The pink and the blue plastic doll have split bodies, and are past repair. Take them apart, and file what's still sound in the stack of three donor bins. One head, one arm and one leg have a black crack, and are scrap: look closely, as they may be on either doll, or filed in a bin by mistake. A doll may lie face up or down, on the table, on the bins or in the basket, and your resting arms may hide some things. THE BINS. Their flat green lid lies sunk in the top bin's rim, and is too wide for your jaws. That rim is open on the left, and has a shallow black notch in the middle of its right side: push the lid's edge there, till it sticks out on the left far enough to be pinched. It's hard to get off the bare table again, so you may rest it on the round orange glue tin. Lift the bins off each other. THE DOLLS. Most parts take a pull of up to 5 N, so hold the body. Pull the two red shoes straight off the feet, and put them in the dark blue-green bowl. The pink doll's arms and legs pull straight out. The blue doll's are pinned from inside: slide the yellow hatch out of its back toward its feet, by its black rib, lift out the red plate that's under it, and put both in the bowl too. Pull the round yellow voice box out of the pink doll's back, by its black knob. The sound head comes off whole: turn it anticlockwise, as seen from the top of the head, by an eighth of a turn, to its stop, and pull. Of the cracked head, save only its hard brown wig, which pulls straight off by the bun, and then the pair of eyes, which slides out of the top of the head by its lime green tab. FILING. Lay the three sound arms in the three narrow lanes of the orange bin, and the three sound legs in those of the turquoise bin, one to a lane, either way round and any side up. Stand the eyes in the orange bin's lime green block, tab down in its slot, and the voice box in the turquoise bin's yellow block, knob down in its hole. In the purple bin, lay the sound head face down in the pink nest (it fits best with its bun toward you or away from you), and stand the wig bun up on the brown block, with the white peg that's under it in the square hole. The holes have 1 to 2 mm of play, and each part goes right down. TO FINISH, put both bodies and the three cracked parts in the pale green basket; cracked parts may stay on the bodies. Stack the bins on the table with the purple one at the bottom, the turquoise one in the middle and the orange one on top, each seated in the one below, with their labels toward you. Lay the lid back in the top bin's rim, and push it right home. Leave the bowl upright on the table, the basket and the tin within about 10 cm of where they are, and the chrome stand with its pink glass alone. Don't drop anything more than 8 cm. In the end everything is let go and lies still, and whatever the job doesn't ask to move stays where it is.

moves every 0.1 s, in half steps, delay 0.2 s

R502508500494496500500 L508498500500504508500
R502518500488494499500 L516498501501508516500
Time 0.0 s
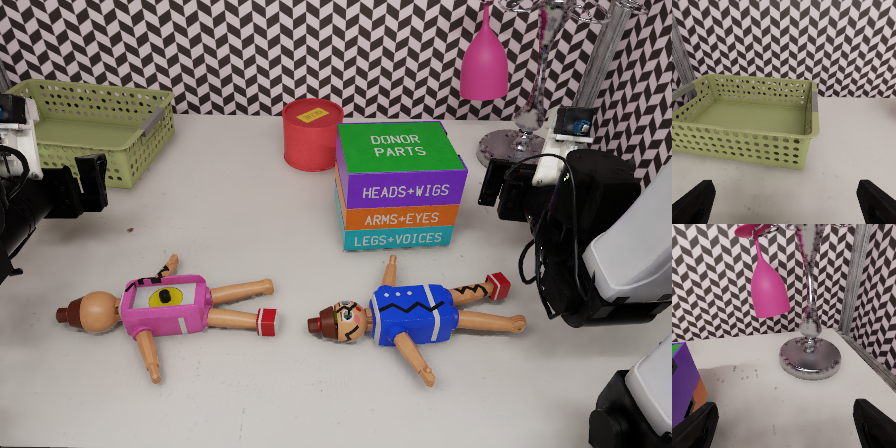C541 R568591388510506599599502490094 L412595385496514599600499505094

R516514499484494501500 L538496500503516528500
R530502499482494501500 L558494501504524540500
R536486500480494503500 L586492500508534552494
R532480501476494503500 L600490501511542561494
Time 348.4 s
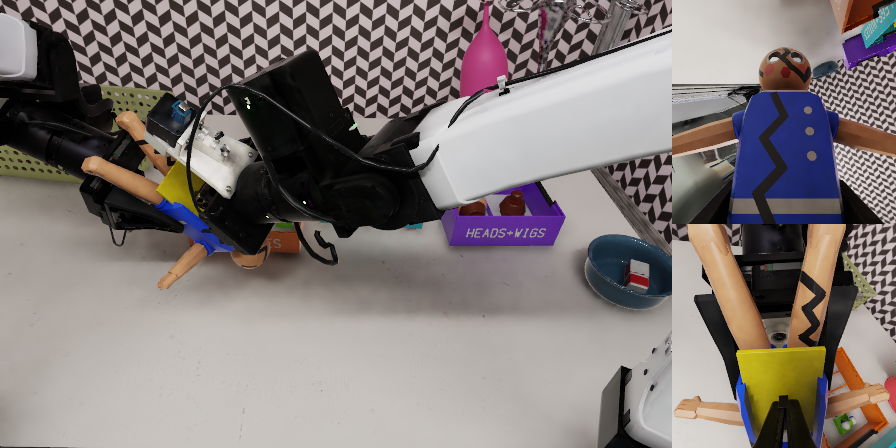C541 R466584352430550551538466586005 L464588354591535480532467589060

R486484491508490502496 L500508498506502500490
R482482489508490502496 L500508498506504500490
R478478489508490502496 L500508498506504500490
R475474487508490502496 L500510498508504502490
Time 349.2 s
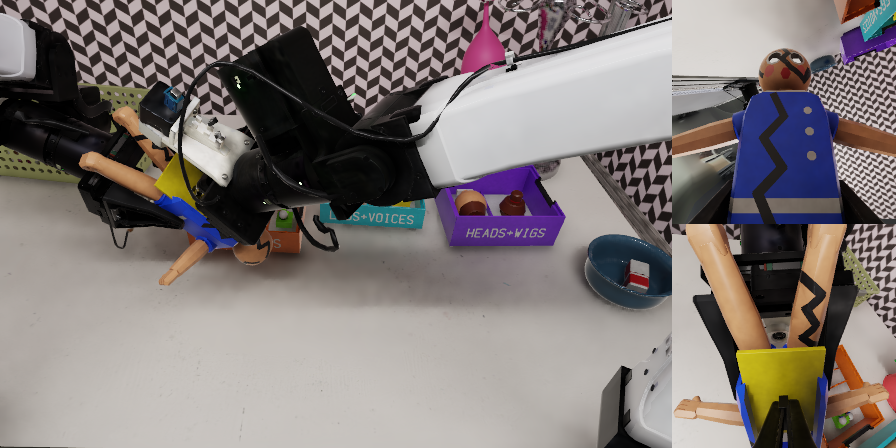C541 R466582352432555549536467587005 L464586354593531481530468590060

R454458488512492511496 L498520500512506507490
R449454488513492513496 L498522500512506509490
R443450487513492513496 L496524502512506509490
R435444487513492517496 L496528502512506511490
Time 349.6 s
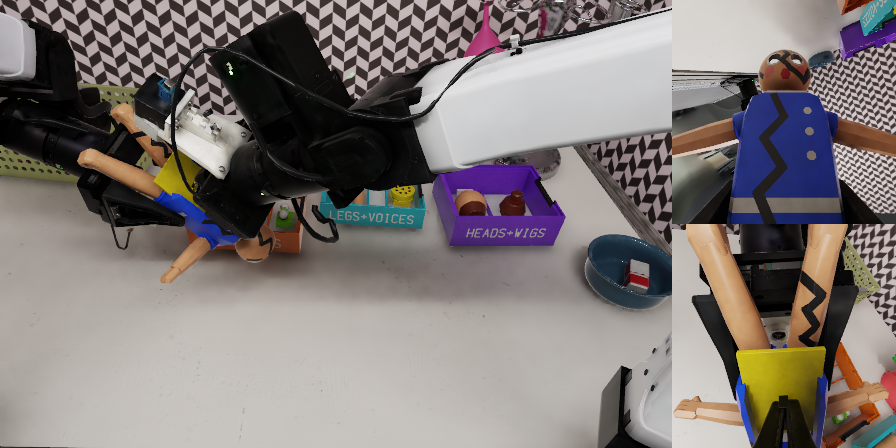C541 R467581352434557549535467587005 L464585353594529481528468590060

R429438487513490519496 L496530502511506513490
R429440485513488521496 L496532502511506515490
R433444485513488523496 L496532502511506515490
R437452485515488523496 L496534502511506515490
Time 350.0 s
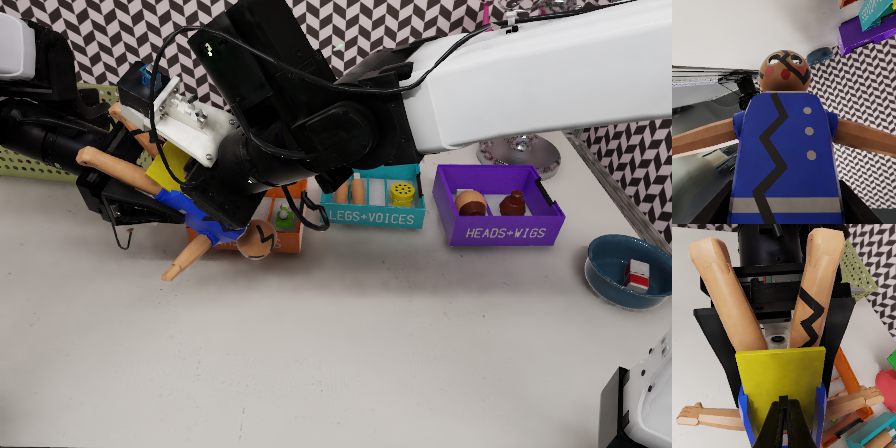C541 R465578351436559549536466587005 L464584353594528481528468590060

R439456485515488523496 L496534502513506515490
R439456485515488523496 L496534502513506515490
R439456485515488523496 L496534502511506515490
R439456485515486523496 L496536502511506515490
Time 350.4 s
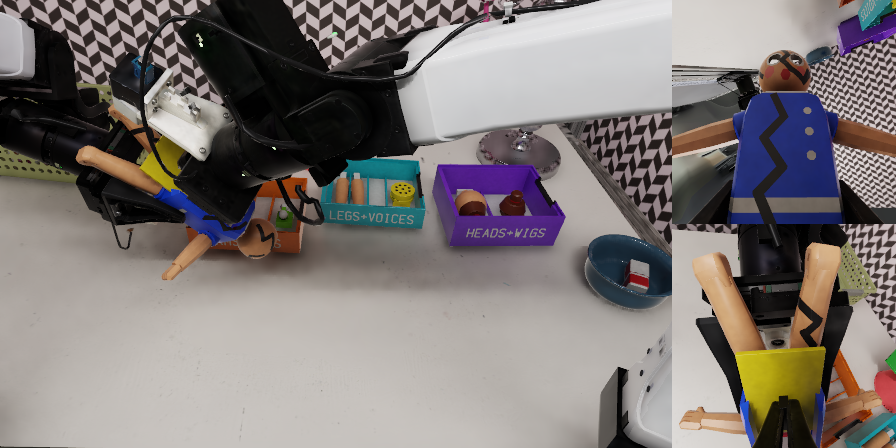C541 R464577351437559550536466587005 L464584353594527481527467590060

R439456485515486523496 L496536502511506515490
R439456485515486523496 L496536502511506515490
R439456485515486523496 L496536502511506515490
R445462485513486521496 L496532500511506513490
R449468486511484517496 L496530500509506512490
R457474486511484513496 L498526500508504510490
R464480488510484508496 L498520500506504508490
R472486489510484504496 L498516500506504506490
R478492491508482500496 L498512500504502506490
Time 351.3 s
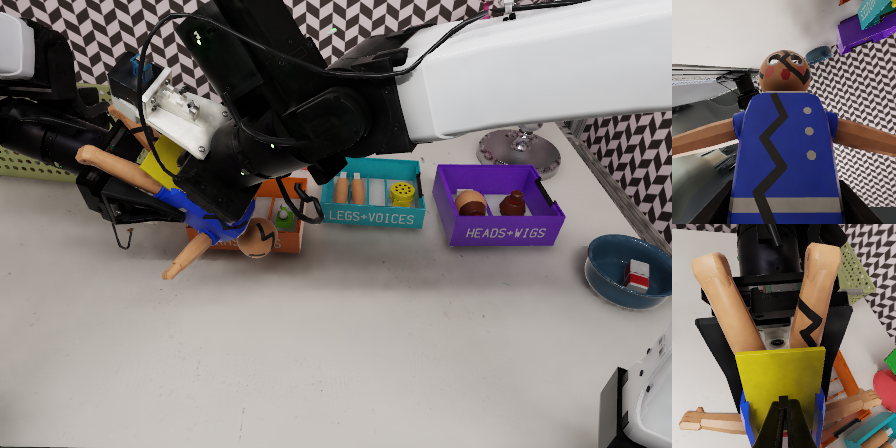C541 R464577351437560550536466587005 L464583353594527481527468591060

R484496493508482498496 L498510502504502504490
R490502494506482496496 L498508502
R490504492508482494496 L498508502504502504490
R492506492508482494496 L498508502504502504490
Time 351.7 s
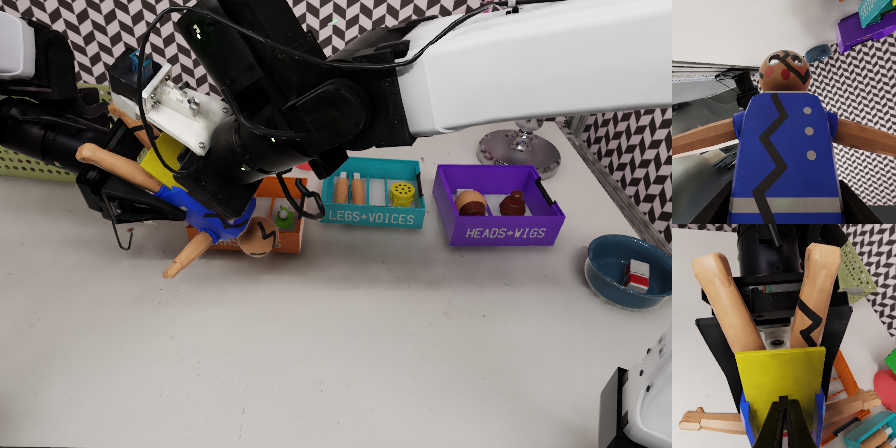C541 R464576351437560549535466587005 L465583353595526481527469591060

R492508492508484494496 L498512500506502504490
R492508492508484494496 L498512500506502504490
R492508490508484494496 L498512500506502504490
R492510490508484494496 L498514500506502504490
